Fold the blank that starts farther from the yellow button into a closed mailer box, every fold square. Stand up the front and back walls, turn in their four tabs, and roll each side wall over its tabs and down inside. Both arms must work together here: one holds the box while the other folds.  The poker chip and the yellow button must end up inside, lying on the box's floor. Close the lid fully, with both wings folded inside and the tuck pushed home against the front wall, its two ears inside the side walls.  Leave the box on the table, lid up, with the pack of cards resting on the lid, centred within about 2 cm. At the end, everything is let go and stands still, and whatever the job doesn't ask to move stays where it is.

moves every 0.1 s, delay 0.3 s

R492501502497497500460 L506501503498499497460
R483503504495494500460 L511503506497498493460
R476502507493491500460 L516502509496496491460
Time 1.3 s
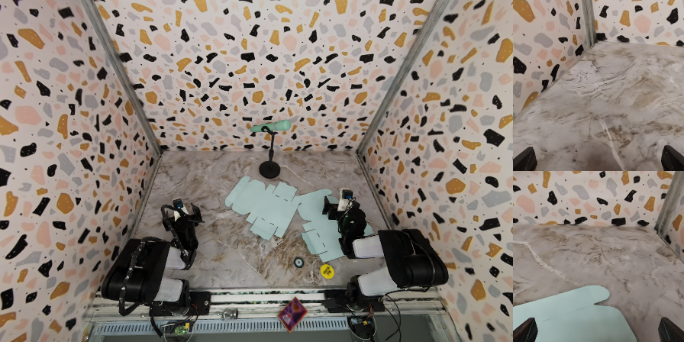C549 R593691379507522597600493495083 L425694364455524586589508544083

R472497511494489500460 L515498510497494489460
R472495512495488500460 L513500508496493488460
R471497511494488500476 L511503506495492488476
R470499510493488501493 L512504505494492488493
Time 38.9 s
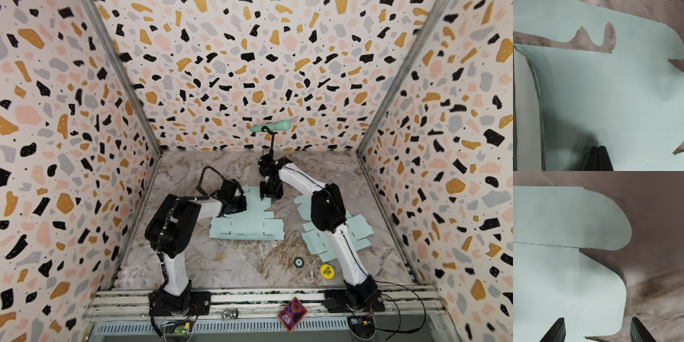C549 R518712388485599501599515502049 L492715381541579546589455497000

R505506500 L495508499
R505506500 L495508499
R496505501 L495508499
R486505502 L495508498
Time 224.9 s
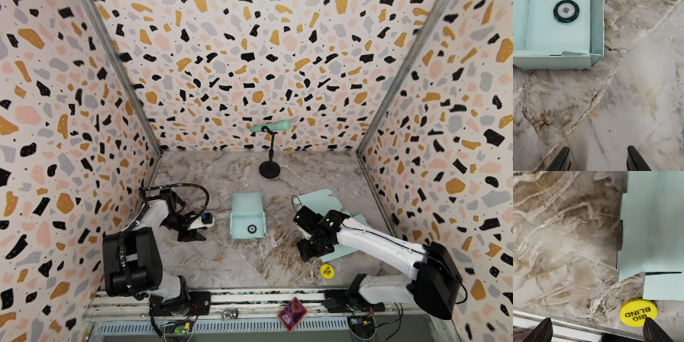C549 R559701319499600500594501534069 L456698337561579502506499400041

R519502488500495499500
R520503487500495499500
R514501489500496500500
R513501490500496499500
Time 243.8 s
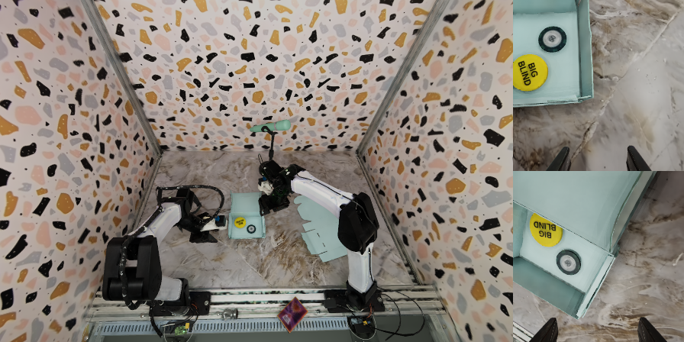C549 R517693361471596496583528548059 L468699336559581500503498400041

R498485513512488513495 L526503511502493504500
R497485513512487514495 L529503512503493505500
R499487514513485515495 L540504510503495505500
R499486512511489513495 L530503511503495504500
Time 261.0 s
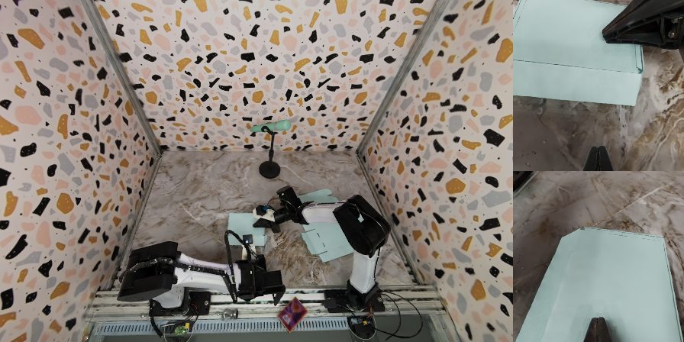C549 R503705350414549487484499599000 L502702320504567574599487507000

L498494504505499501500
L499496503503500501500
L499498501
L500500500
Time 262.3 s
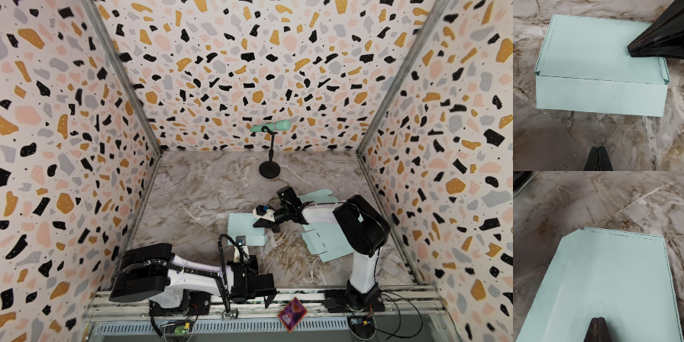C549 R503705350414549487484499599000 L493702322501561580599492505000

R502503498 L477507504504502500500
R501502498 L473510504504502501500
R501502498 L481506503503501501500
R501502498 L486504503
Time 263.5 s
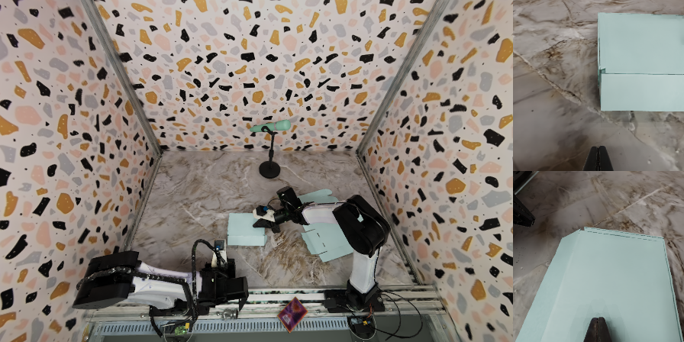C549 R503705350414549487484498599000 L474708322503555583600495499000

R501502499 L494503502
R501502499 L496503502
R501502499 L497502502
R501502499 L497503501
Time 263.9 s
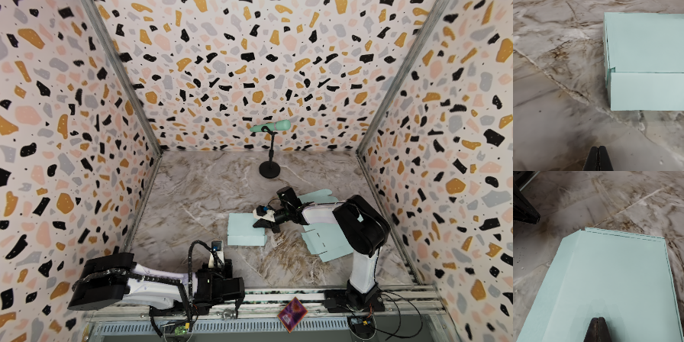C549 R503705350414549487483498599000 L473708323504554584600495499000

R501502499 L496503501
R501502499 L497502501
R501502499
R501502499
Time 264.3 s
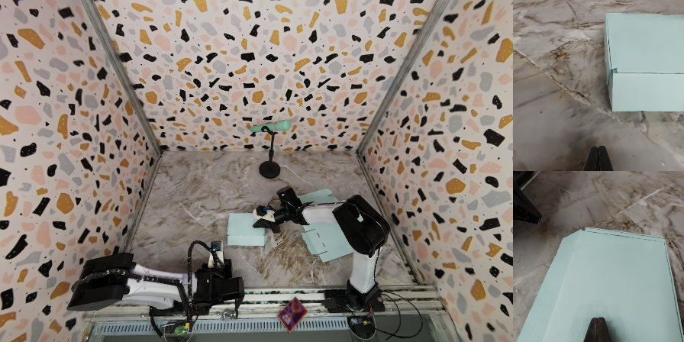C549 R503705350414549487483498599000 L472708323503554584600495499000

R501502499
R501502499
R501502500
R501502499
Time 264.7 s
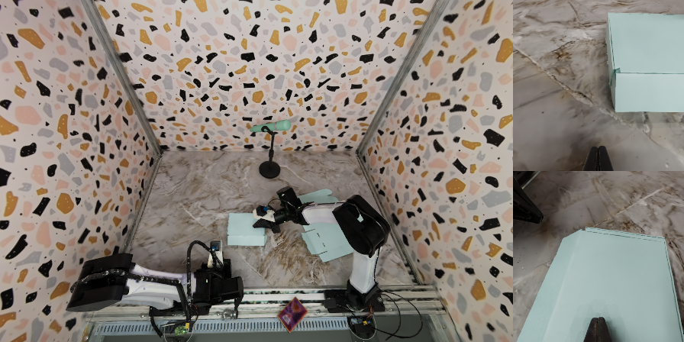C549 R503705350414549486483498599000 L472708323503554584600494499000

R501502499
hold
L507501501
L513503502501500501500
L520503503
L526502504502500499500
L538499505504500495500
L546499506505499494500
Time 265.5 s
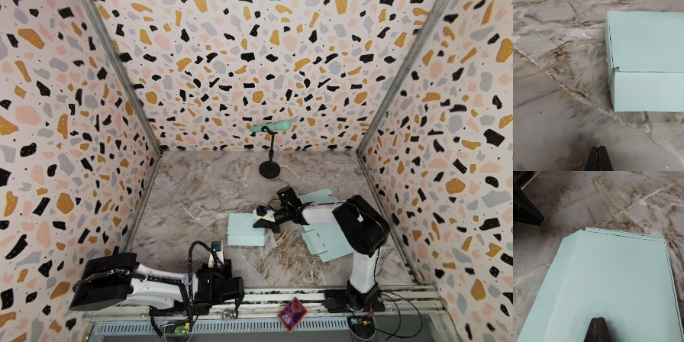C549 R503705350414549486483498599000 L473711323500554584600500500000

L550501506505499494500
L548500506505499493500
L538499504504500493500
L529500504503500494500
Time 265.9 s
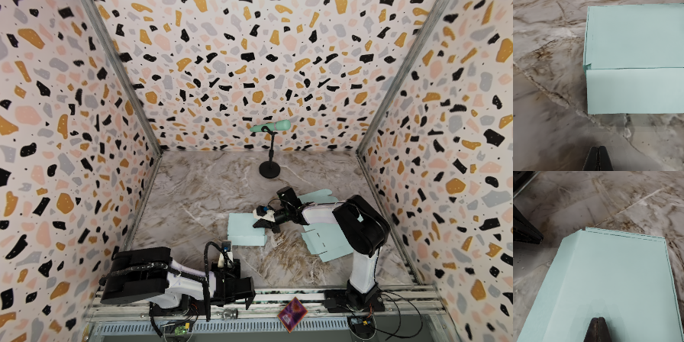C549 R503705350414549486483498599000 L482713325499551586600501501000

L524502505502500496500
L522503505501500497500
L522503505
L518502505
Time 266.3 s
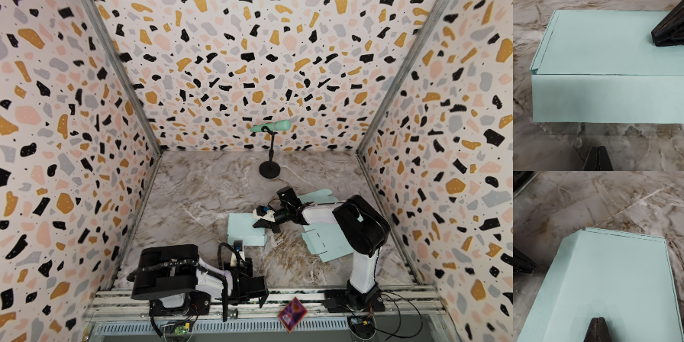C549 R503705350414549486483498599000 L492714327500549587600497501000

L513501506
L509501507
L507500508
L507501507
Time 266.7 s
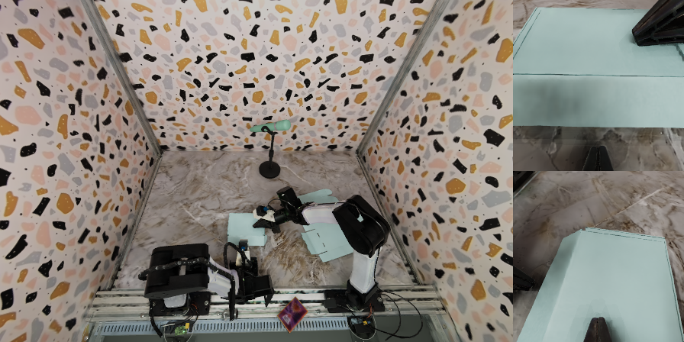C549 R503705350414549486483498599000 L495714328501548588600496501000

L506503506
L505504506
L504505504
L503505501
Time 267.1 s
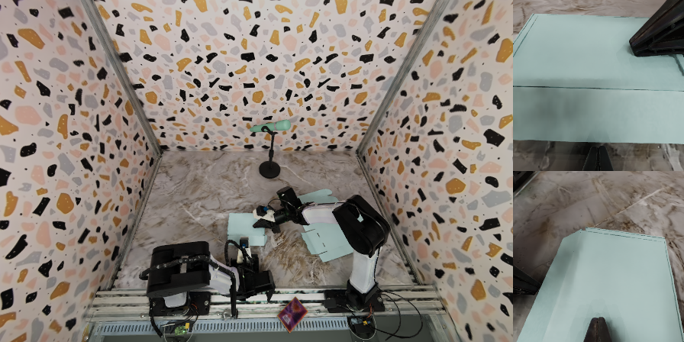C549 R503705350414549486483498599000 L496714331501547588600495502000

L504505499
L504505499
L503505499
L503505499
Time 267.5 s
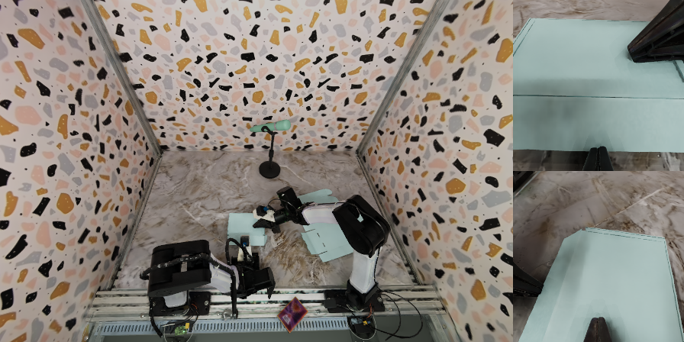C549 R503705350414549486483498599000 L496714332501547588600496501000

L503504499
L503504499
L502503499
L502502499
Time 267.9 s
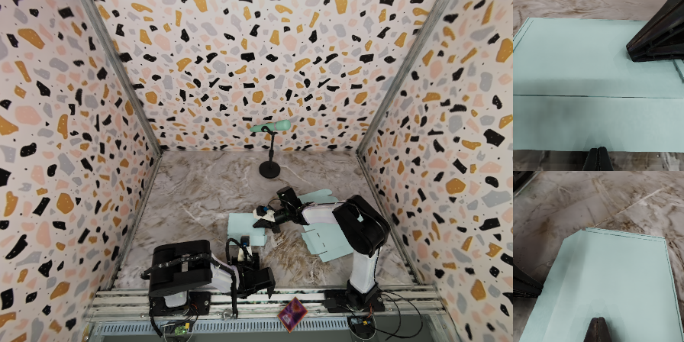C549 R503705350414549486483498599000 L497714332501547588600495501000

hold
hold
hold
L502499502
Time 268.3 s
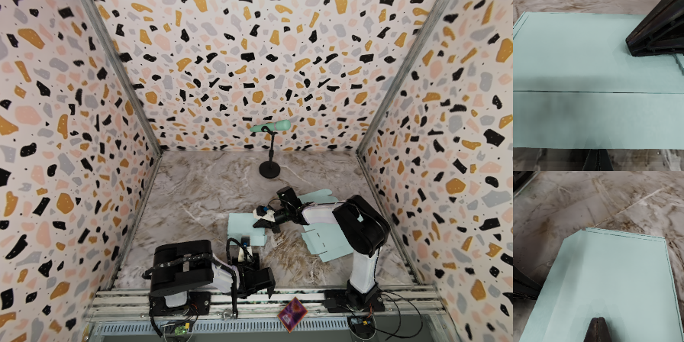C549 R503705350414549486483498599000 L497715332501548588600496501000

L502499503
L502498503
L502496501
L502494499
L502491498
L501489498
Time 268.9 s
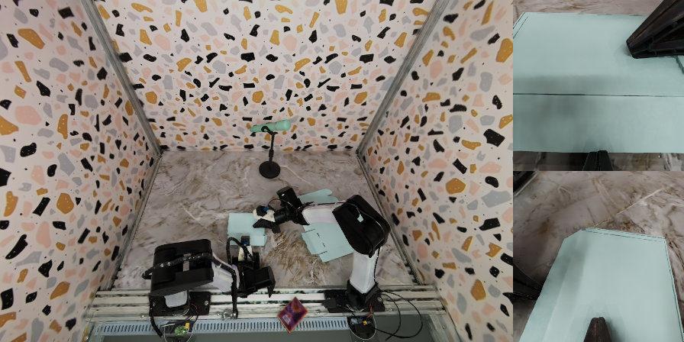C549 R503705350414549486483498599000 L497715333501548588600496501000

L501486497
L501484497
L501483498
L501481499503499498500
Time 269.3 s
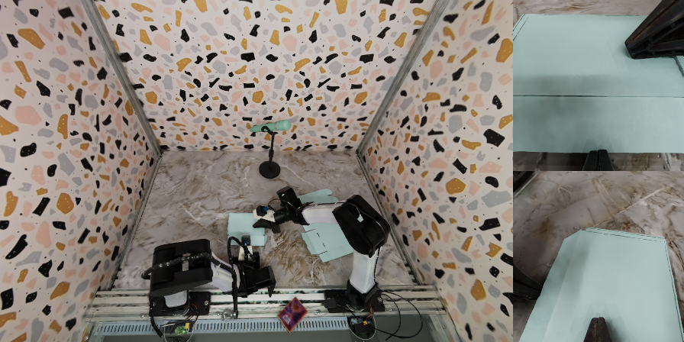C549 R503705350414549486483498599000 L497714332501549587600497501000

L501481501503499497500
L501480502503499497500
L502479502504499497500
L502481503504499497500
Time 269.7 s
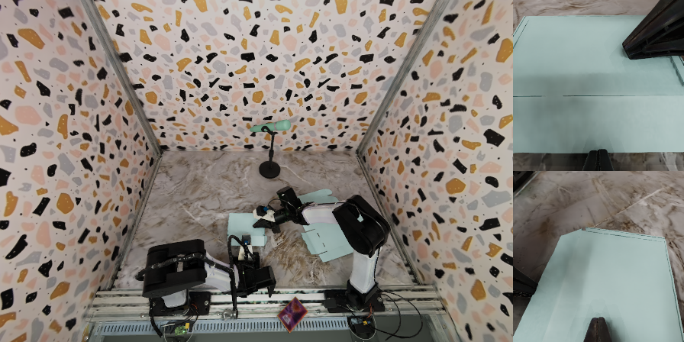C549 R503705350414549486483498599000 L497713331501551586600499499000

L502483503505498497500
L502484504505498497500
L502485504505498497500
L502485504505498496500
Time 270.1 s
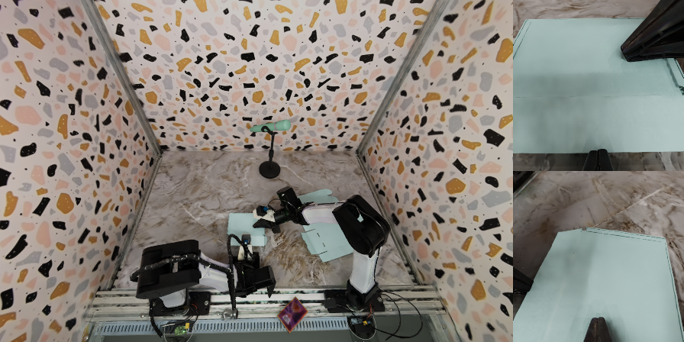C549 R503705350414549486483498599000 L497711331502552585600498499000

L503485504505498496500
L502486504505498497500
L502488504505498497500
L502490503504498497500
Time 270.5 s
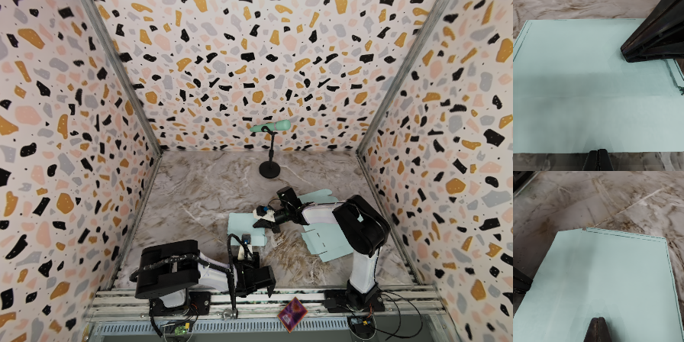C549 R503705350414549487483498599000 L497711331502552585600498499000

L502493503503499498500
L501496502
L501498501
hold
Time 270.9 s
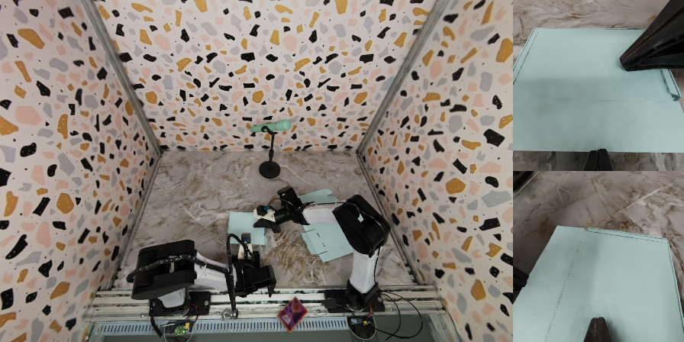C549 R503705350414548487484498599000 L497708332502549587600497500000

L501502500
L501503500
L501503499
L501503499
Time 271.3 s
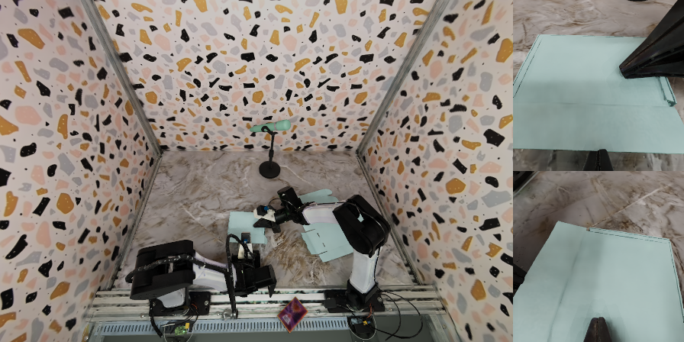C549 R503705350414548487484498599000 L497707332502548588600496500000

L501502499
L501500498
L501499496
L498500494
L496503490
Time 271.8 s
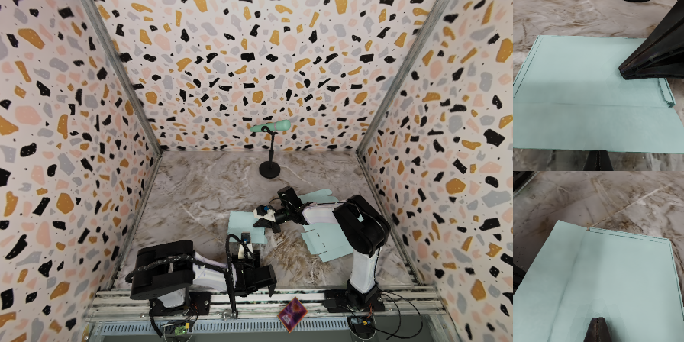C549 R503705350414548487484498599000 L498706332502547588600495500000

L494505487498501504500
L493506481498501505500
L492507477497501505500
L499507482495497506500
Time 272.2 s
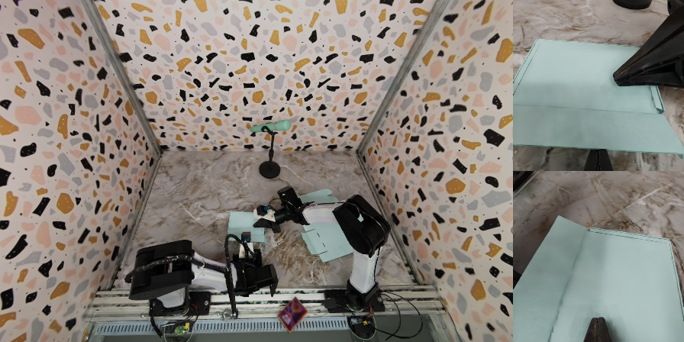C549 R503705350414548487484498599000 L499705331503546589600491501000

L504508489493494508500
L509509495492491509500
L507512495491491511500
L504515494490491512500
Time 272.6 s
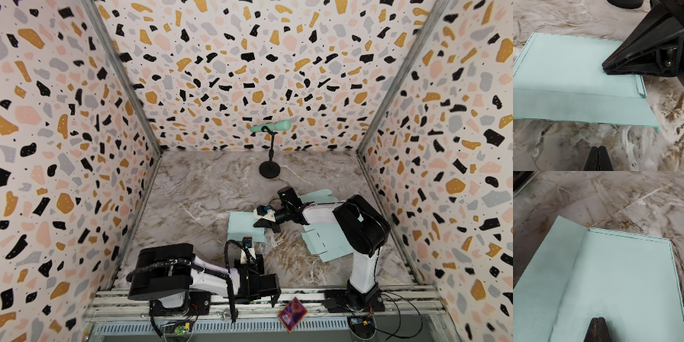C549 R503705350414548487484498599000 L505702328503547588599487504000

L504516493488491512500
L503517492487490513500
L502517492486490513500
L500517493486489514500
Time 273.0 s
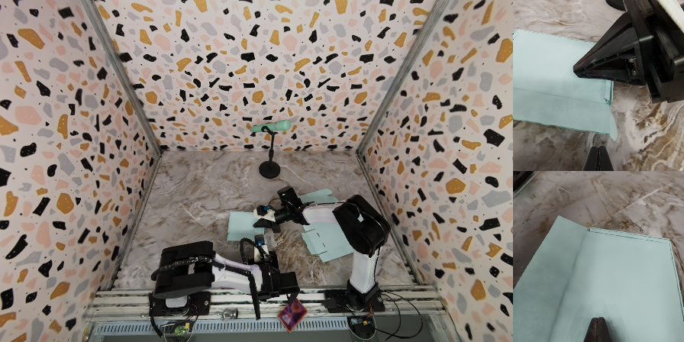C549 R503705350414548487484498599000 L514701328497549587598486512000

L498517493486489514500
L498516492486489515500
L498516491485489515500
L489521497487492515500
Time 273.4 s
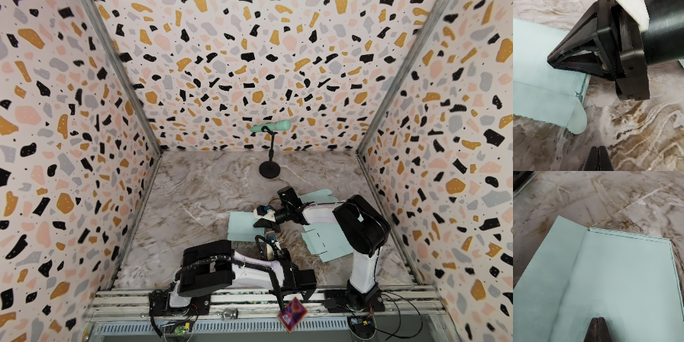C549 R503705350414548487484498599000 L524701329488555583596486523000

L480525502489494515500
L473527504490496515500
L476525501491498514500
L480525498491499513500
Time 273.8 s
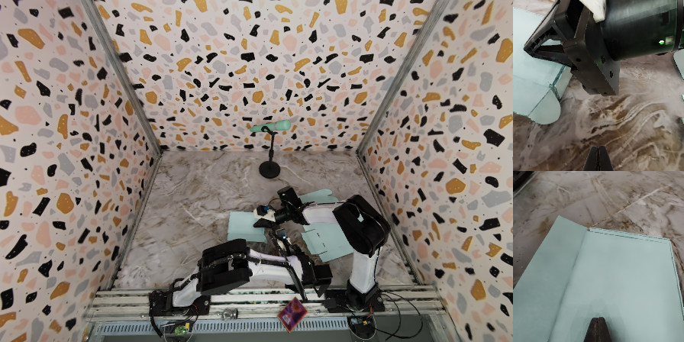C549 R503705350414548487484498599000 L529702331483559579595488529000

L482526497492500513500
L482527498492501513500
L482527499492501512500
L482526499492501512500
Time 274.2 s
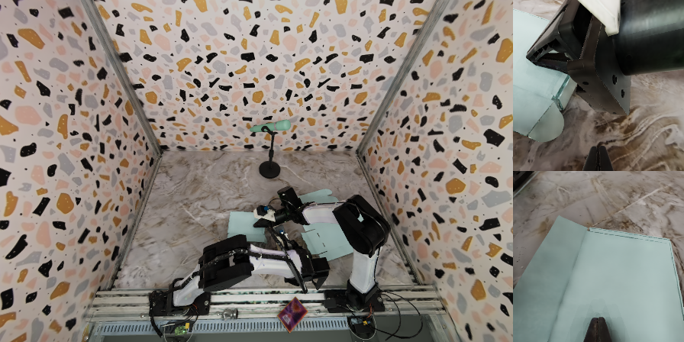C549 R503705350414548487484498599000 L527703334480559578594489532000

L483526499492501512500
L483525497492501512500
L482524494492501512500
L482523492492501512500
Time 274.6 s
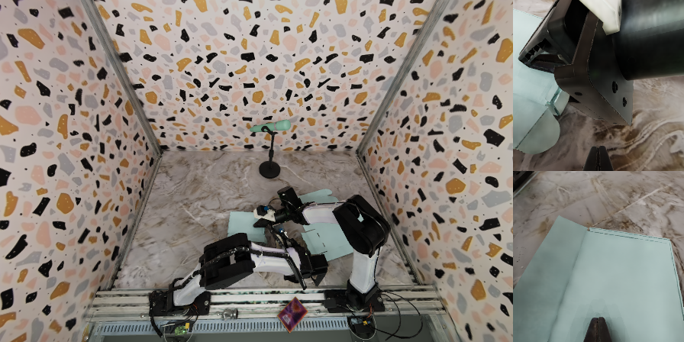C549 R503705350414548487484498599000 L527705336480559578594489532000

L482522491492501512500
L482521491492500512500
L481521491492500513500
L483519491492500512500
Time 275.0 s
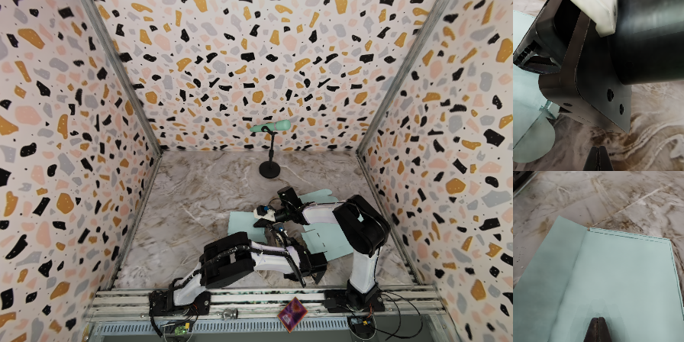C549 R503705350414548487484498599000 L527705337480559578594490532000

L486513493494500509500
L491505496496500505500
L496500498
hold
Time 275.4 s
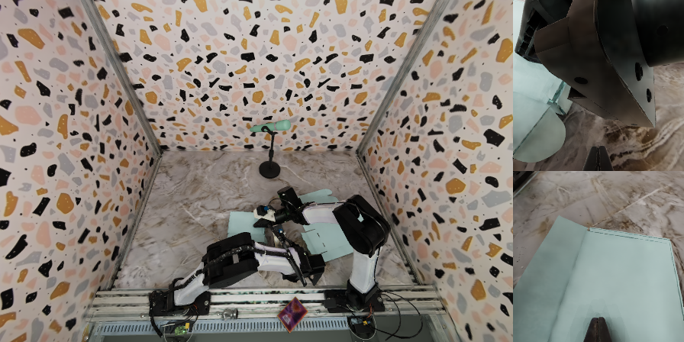C549 R503705350414548487484498599000 L524710335475562575595500532000

L500498500
L501498501
L502498501
L502498501
